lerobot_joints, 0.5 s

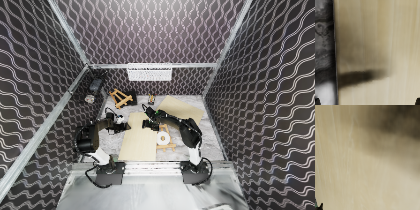R joints 46 112 87 -48 -15 49, 274 40 99, 1 39 -92, -2 -92 -39, 94. L joints 7 96 47 -30 35 1, 302 245 39, 22 -54 -81, -3 -83 55, 93. Camera -128 -37 911, 63 0 -78, -1 -100 0
{"right_j1.pos": 46.1, "right_j2.pos": 112.4, "right_j3.pos": 87.3, "right_j4.pos": -48.3, "right_j5.pos": -14.8, "right_j6.pos": 48.9, "right_grip.pos": 100, "left_j1.pos": 6.8, "left_j2.pos": 95.8, "left_j3.pos": 46.6, "left_j4.pos": -30.0, "left_j5.pos": 34.9, "left_j6.pos": 1.0, "left_grip.pos": 99}

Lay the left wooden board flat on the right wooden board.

{"right_j1.pos": 33.1, "right_j2.pos": 100.4, "right_j3.pos": 66.8, "right_j4.pos": -29.1, "right_j5.pos": -25.4, "right_j6.pos": 44.1, "right_grip.pos": 88, "left_j1.pos": 7.0, "left_j2.pos": 95.2, "left_j3.pos": 45.3, "left_j4.pos": -31.1, "left_j5.pos": 40.5, "left_j6.pos": 2.7, "left_grip.pos": 99}
